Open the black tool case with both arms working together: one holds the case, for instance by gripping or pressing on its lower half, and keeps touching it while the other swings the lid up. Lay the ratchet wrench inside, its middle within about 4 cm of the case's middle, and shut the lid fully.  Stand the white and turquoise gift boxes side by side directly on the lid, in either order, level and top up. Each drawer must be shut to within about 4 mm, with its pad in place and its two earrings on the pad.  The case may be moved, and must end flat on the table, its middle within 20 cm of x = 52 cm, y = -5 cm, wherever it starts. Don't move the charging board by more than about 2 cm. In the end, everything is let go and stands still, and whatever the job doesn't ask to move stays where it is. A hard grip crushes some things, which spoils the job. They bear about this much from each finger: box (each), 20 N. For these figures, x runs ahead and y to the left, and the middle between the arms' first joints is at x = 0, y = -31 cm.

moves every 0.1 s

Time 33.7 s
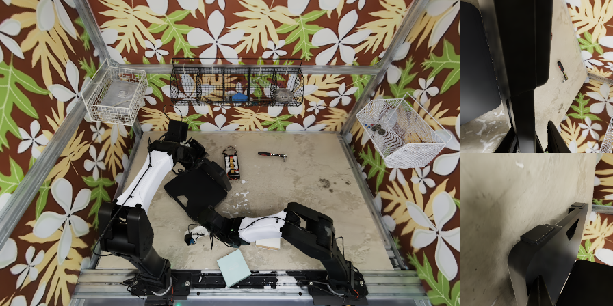C551 R468712341447560559459420544000 L475669378547577544557436552031

R501503499 L502501505496497501500
R501503499 L501501504497497501500
R501503499 L501501504498498500500
R501503499 L501501504
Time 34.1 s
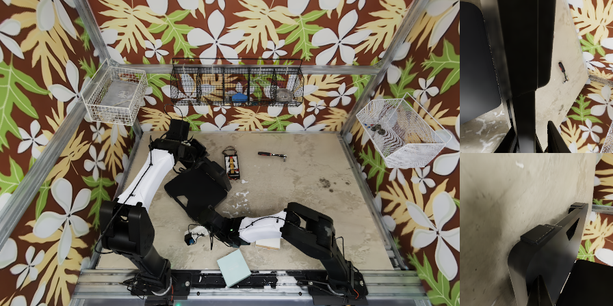C551 R468712341447560559459420544000 L475669379546578543557437553031

R501503499 L501501503
R501503499 L501501503
R501503499 L501501503
R501503499 L501500502
R501503499
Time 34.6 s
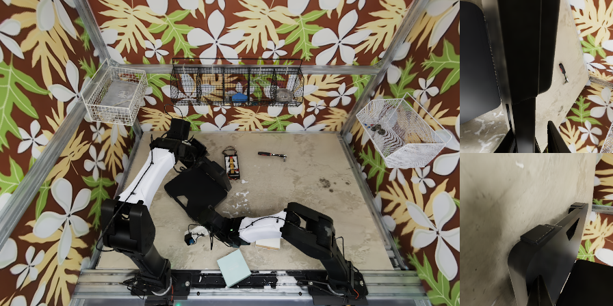C551 R468712341447560559459420544000 L475669380545578543556438555031

R501503499
R501503499
R501504499
R501496499
R501489499
R501475499
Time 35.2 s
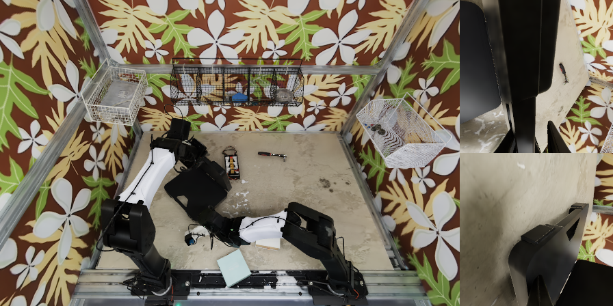C551 R468712340447561558458421545000 L475669379545579543556438555031

R501461500
R503452497
R504444496504501503500
R505438494506503507500
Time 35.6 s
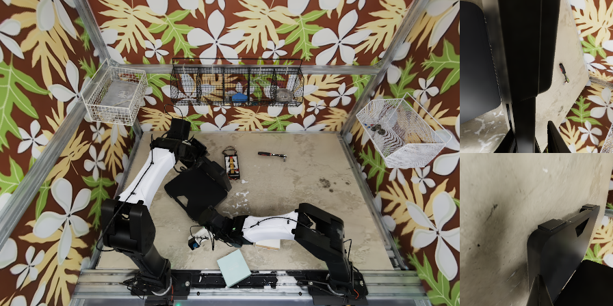C551 R473709335452570553448429547000 L475669379545579543556438555031

R508436493507503510500
R518447500504506511540
R526457510502508511540
R538466530498512513540
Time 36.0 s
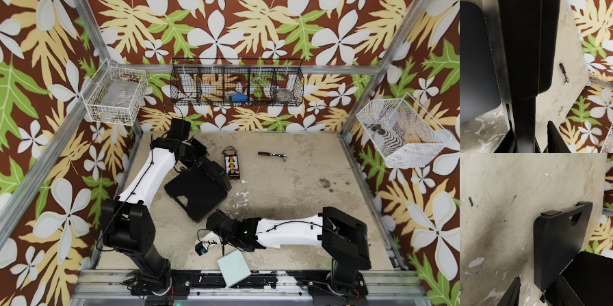C551 R482702329452572550448431550044 L475669379545579543556438555031

R546470543494514514518
R554471559491518517509
R554471563489519519500
R549473565488519521500
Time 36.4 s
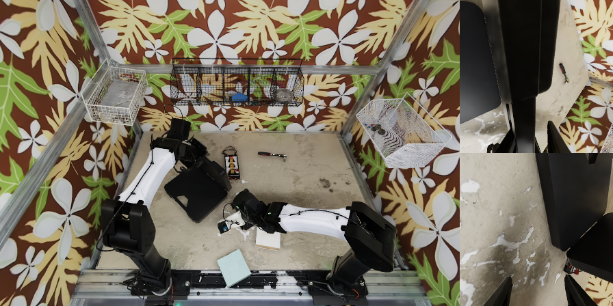C551 R506703343458578547464439570057 L475669379545579543556438555031

R544476568489519521500
R540478574490519522500
R537479578490519523500
R534478583492518524500
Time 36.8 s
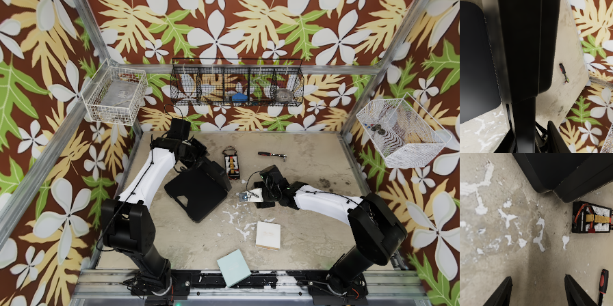C551 R525706363458581540492453588057 L475669379545579543556438555031

R531478588493517524500
R530478590495515524500
R529478593496513524500
R526480595497510525500
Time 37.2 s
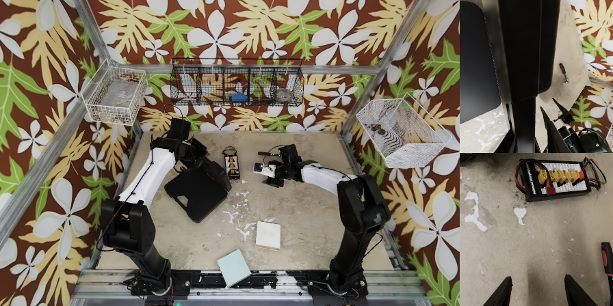C551 R538707387449578536519470593057 L475669379545579543556438555031

R525482596497509525500
R522484591498506524500
R521486584499505522500
R515486565501503518500
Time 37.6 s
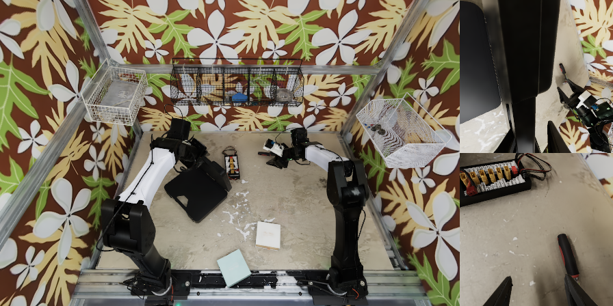C551 R547710413436570533534486593057 L475669379545579543556438555031

R512487549502502514500
R507485531505501508500
R504482524507500504500
R503481520509500502500
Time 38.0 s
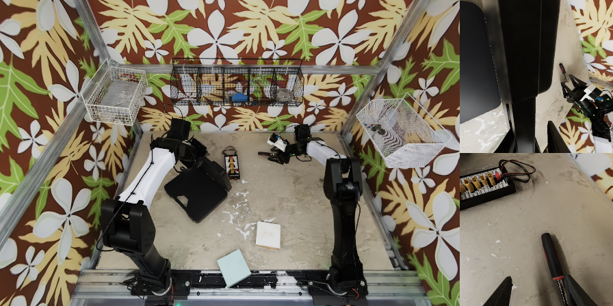C551 R549711417431566530536496593057 L475669379545579543556438555031

R504481522511500501500
R505483522512501500500
R505484523512501500500
R505485521511501500500
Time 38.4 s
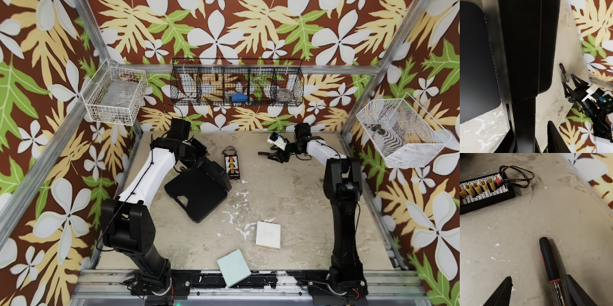C551 R548709419430564531536493593057 L475669379545579543556438555031

R504488518510501500500
R503494511506500499500
R503499506503500499500
R503501503
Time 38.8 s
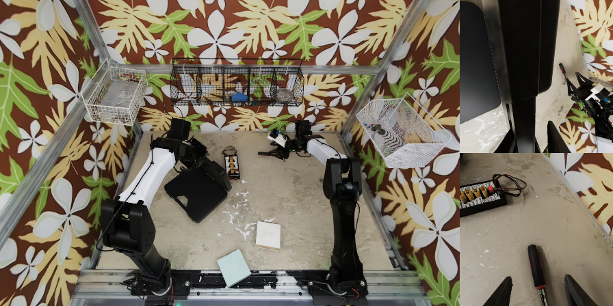C551 R548706423430562536536488592057 L475669379545578543556438555031

R502502500
R501502499
R501502499
R501502499
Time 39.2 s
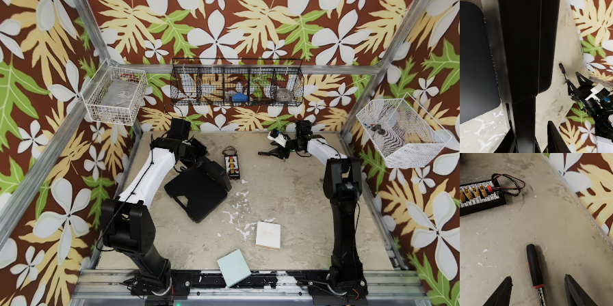C551 R549706423430562536536487592057 L475669380545578543556438555031

R501502499
R501502499
R501502499
R501502499
R501501499
R500501499
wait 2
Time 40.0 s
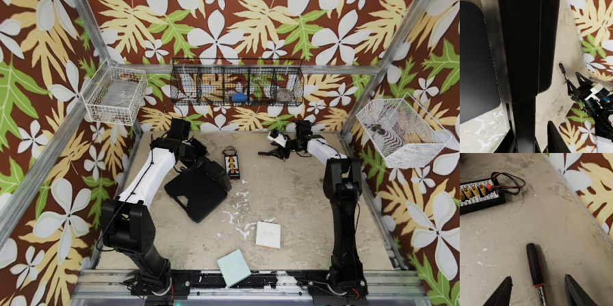C551 R549706423430562536536487592057 L475669380545578543556438555031

hold
hold
R499505501500501500490
R498510503500502500490
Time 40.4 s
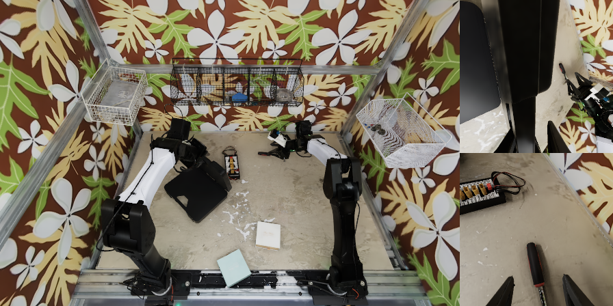C551 R549706423431563536536487592050 L475669380545578543556438555031

R497521505501504500494
R496531506500505501500
R498536505500505501500
R500534505500504501500
